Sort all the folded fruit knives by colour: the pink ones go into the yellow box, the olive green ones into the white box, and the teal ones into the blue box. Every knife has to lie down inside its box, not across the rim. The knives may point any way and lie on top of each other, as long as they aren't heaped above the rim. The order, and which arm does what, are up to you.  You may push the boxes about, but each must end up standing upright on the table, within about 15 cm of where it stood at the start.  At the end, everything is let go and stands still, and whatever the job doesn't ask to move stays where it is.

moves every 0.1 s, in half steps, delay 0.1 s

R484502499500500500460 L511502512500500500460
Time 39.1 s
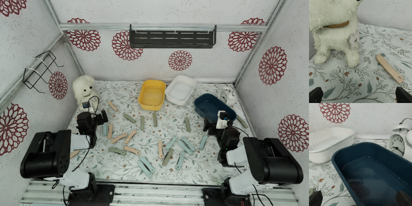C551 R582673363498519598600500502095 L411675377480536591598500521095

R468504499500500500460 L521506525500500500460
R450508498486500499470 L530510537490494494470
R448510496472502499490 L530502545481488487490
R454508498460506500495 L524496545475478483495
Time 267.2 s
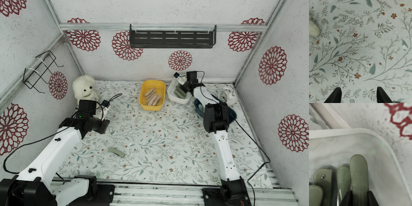C551 R555688449489560579565444551022 L431665354502583556590524462045

R494500496
R496500496
R498500496
R498502496
R498502496
hold
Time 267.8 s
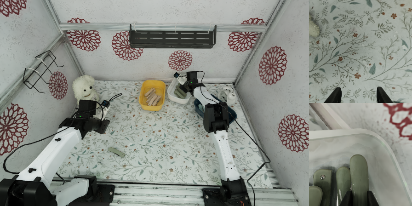C551 R555688449489560579565444551022 L431665354502583556590524462045

R500494500
R500490500
R498492500
R498490500500500500525
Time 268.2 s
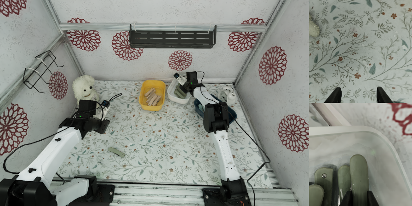C551 R555689449489561579565444552022 L431665354502583556590524462045

R500490500500500500525
R500476498500500500521 L507508488
R500464496 L515516473
R501444484498500500500 L516526463494484496500
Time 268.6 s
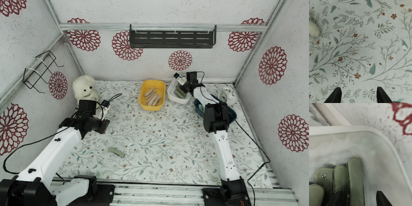C551 R555689449489561579565444552045 L431665354502583556590524462045

R505422476498500500500 L516538459486470491500
R508410460496500500500 L510542461481456487500
R510416448494502502500 L502546462479448487500
R511438435490502502500 L500550460477444487500
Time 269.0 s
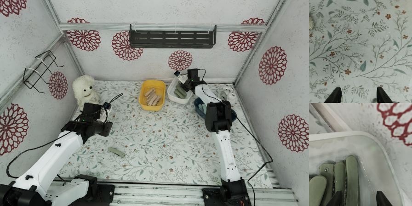C551 R556681445489563577565445553045 L436666349502583555594517472045

R513462431486502501500 L498552460477442489500
R517478427484502501500 L498554458477440489500
R519484427484502501500 L496552458478440491500
R521484425486504501500 L494550458480438493500
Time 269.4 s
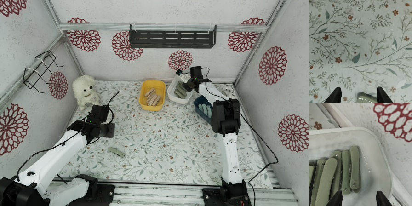C551 R557674435489567574565449556046 L438670345497588548600507495045

R521478427488504501500 L492550458480438495500
R519478427488504501500 L492548458482438497500
R519478427488504501500 L492546458484436497500
R521484427488504501500 L492544458484436499500
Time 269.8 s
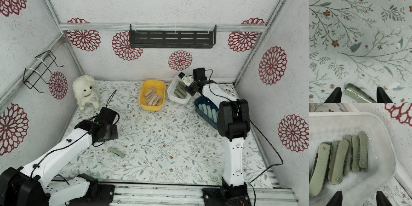C551 R559672423490571569566452558046 L441675340491591540598500521045

R523490425486504501500 L490544458486436501500
R523492423486504501500 L490542460486436503500
R521494423486504501500 L490540460488436505500
R518494421486504501500 L488540460490436506500
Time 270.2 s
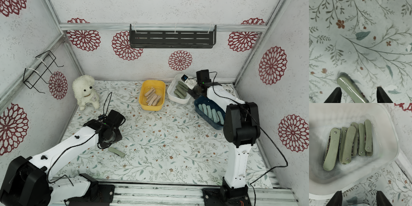C551 R562669412491575566567455559046 L443680335486594531588498548045

R518494421484504501500 L488536462492438508500
R518496421484504501500 L486534465492438508500
R520500419484504501500 L486534465494438510500
R518502419484504501500 L486534467495440512500
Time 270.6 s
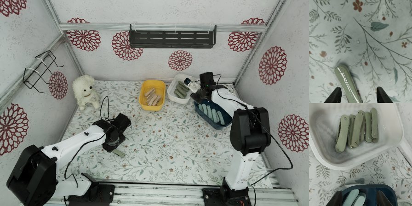C551 R564667401492578562568459561046 L445685331480595522571498571045

R517504427484504501500 L487530471497446514500
R513504441486502501500 L483524475497454514500
R512506451488502501500 L481524479497468514500
R512510455488502501500 L479526479497480514500
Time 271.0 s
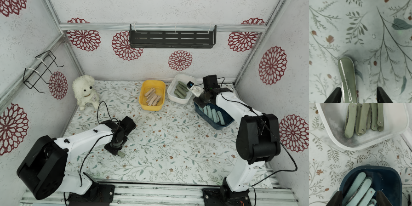C551 R566666393493580559569461561046 L447689328476596516553499585045

R510508461490502500500 L479528481497490514500
R508506466492502500500 L479530481497496514500
R507504470492500500500 L477532477495498514500
R507506470492500500500 L477532477493498516500
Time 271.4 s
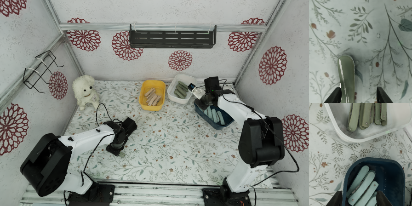C551 R567666388493582557569463562046 L448692328475596515545497589045

R507506472492500500500 L477532477493498516500
R507508472492500500500 L477530477493500516500
R507506476492500500500 L475528477493500514500
R505506482494500500500 L475526477493500514500
